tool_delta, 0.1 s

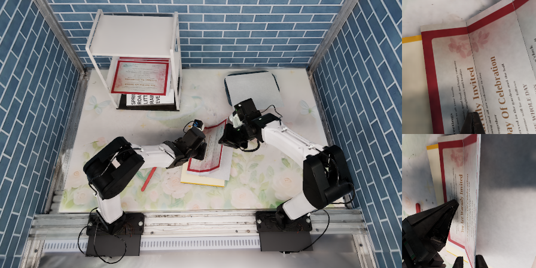R 100 856 411, -53 84 11, 83 54 -13, 11. L 14 935 429, 37 78 51, 91 -20 -36, 0. Camera 963, 2 89 46, 100 -2 0

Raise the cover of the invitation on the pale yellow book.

R495504500496499502499 L473493505503490501500
